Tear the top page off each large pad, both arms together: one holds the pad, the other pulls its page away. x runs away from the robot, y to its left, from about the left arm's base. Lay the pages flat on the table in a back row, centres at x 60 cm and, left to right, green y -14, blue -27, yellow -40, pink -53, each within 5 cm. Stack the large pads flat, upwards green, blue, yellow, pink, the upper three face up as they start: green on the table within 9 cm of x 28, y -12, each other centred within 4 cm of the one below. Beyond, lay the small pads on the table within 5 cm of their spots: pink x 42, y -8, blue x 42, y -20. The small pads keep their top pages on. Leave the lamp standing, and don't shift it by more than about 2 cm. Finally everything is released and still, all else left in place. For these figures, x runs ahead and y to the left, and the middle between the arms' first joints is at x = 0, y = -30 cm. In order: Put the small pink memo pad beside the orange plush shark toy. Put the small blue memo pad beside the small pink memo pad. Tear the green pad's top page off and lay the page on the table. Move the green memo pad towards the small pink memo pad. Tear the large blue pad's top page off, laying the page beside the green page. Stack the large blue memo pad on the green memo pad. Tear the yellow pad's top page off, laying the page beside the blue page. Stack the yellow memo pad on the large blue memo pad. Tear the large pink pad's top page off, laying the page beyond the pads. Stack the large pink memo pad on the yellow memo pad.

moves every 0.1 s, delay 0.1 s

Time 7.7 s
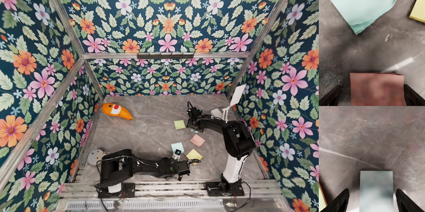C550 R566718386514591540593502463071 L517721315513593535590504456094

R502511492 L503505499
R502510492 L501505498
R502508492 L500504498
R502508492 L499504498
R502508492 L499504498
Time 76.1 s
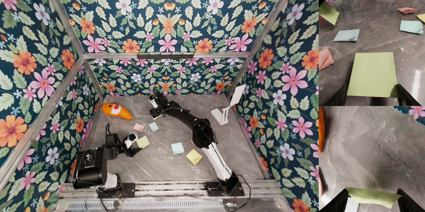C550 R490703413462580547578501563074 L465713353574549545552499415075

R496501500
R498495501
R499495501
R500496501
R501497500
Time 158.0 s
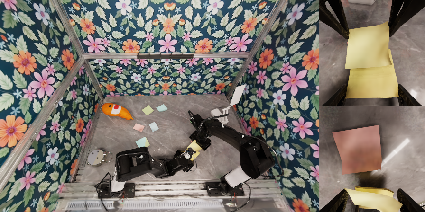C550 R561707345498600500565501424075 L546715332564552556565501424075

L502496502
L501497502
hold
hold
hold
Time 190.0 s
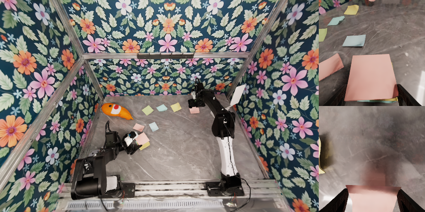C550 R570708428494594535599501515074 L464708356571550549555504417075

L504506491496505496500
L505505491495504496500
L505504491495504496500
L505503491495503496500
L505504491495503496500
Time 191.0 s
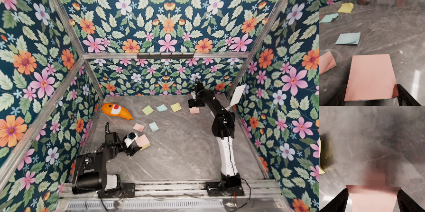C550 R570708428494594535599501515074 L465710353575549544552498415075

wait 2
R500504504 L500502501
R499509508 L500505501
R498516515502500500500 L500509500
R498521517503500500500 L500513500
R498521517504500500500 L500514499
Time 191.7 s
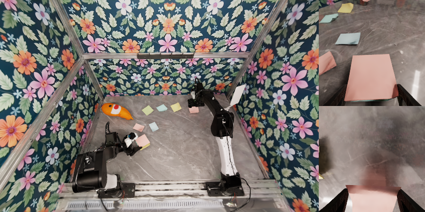C550 R570711431493593536599501515074 L465711354575549545552499414075

R498514516504500500500 L500513497
R498510516505500500500 L500510497
R498508516505500500500 L500508497
R498506515505500501500 L500508497
R498506514505500500500 L500509496
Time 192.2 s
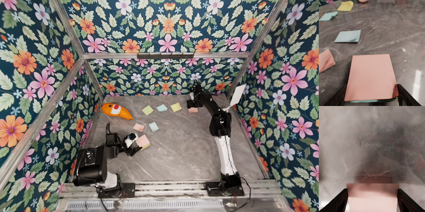C550 R569716435493592539599501515074 L465713354575549545552499414075

R498506513505500500500 L500509496
R498505511504500500500 L500508496
R499506510504500500500 L500508496
R499508509503500500500 L500508495
R499507507 L500508495
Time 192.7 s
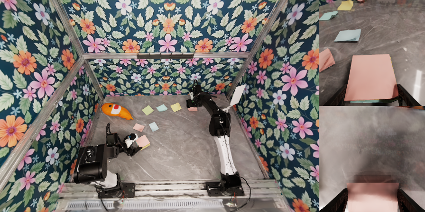C550 R569716438492590544599501515074 L465714354575549545552499414075

R500508504 L501507495
R500507503 L500506495
R500508502 L500506495
R500508502 L501506494
R500507502500500500521 L500505496499499501509
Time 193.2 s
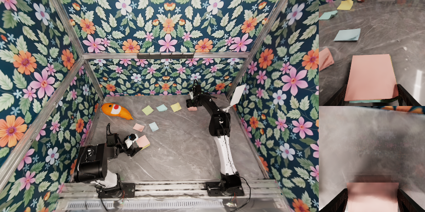C550 R569717439492589544599501515074 L465715353575549545552499414075

R500507501500500500521 L500503498
R500505500500500500511
hold
hold
R500498499
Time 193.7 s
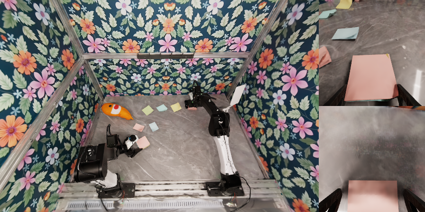C550 R569719440492589544599501515094 L465716353575549545552500414075

R500497499 L499501500499500500519
R500496500 L499501500499500500519
R500496500 L500500500499500500511
R500496500
R500496500
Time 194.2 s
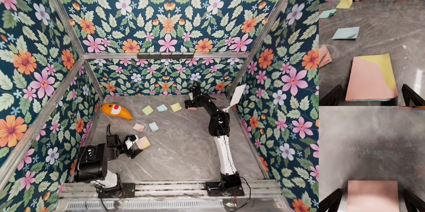C550 R569719439492589544599501515094 L465716353574549545552500415092

R500496500
R500496500
R500497500
R500497500 L500499502
R500497500 L499499502
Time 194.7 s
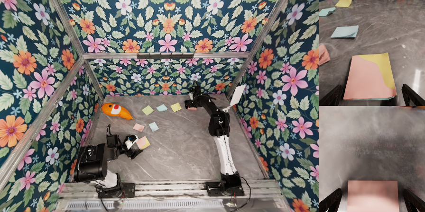C550 R569719439492589544599501515094 L465716352575550544552498415092

R500497500 L499499503
R500497500 L500499502
R500497500
R500497500
R500497500
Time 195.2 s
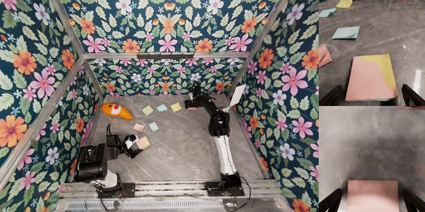C550 R569719439492590544599501515094 L465716353575550545552499415092

R500497501
R500497501
R500497501
R500497501
R500497501
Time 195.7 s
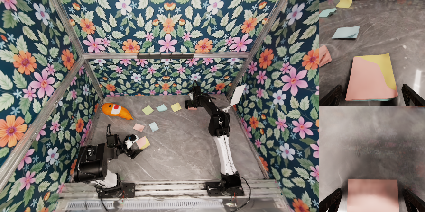C550 R569719439492590543599501515094 L465716353574550545552499415092

R500490501 L499492500
R500482500 L499483500
R501466493 L495465497
R502455484 L490451494
R504458474 L488460490
R504468470 L492478483495502498500
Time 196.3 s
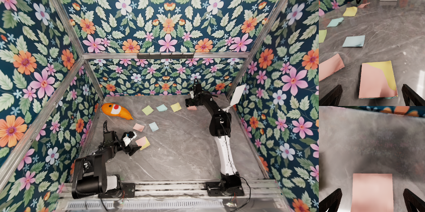C550 R569711437492589544599501515094 L462704356572549549554505416092

R504483473 L498496479492503496500
R503495481 L500498480493503496500
R502501487 L500493487498503497500
R501502491 L501490492500503497500
R501498494 L502489495502503497500
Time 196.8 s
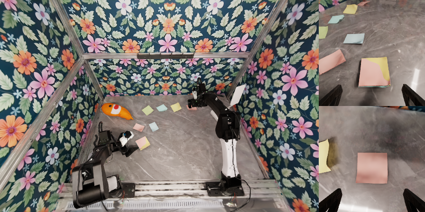C550 R571704426493590542599501515094 L459703351572552545554499416092

R500496495 L503490496502503497500
R500495494 L503491497502502497500
R501496493 L503491498502502497500
R501497493 L502490498503502497500
R500499494 L502491499502501498500
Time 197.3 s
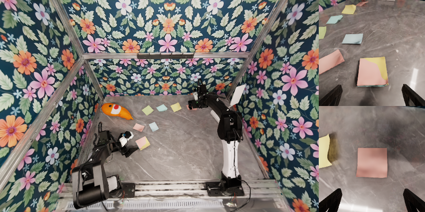C550 R571703423493590543599501515094 L459701350573551544553498415092

R500499498 L501494499
L501498499
hold
hold
hold
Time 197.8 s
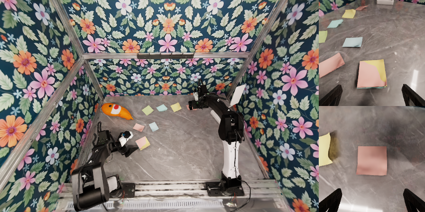C550 R571702422493590544599501515094 L460700350574550545552499415092

hold
hold
hold
hold
hold
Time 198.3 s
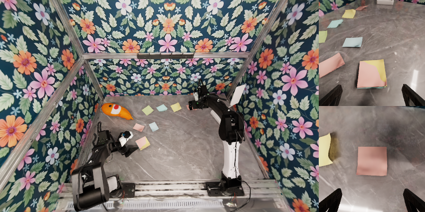C550 R571702423492589545599501515094 L460700350574550545552499415092

hold
hold
hold
hold
hold
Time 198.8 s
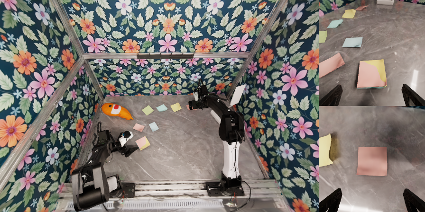C550 R571702423492589545599501515094 L460700350574550545552499415092

hold
hold
hold
hold
hold
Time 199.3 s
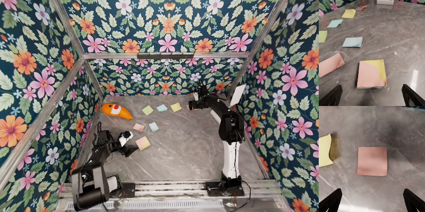C550 R571702423492589545599501515094 L460700350574550545552499415092

hold
hold
hold
hold
hold
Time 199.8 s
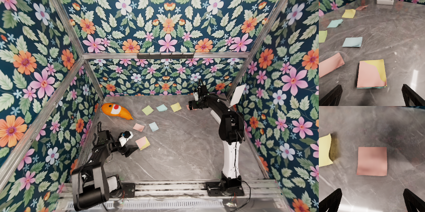C550 R571702423492589545599501515094 L460700350574550545552499415092

done
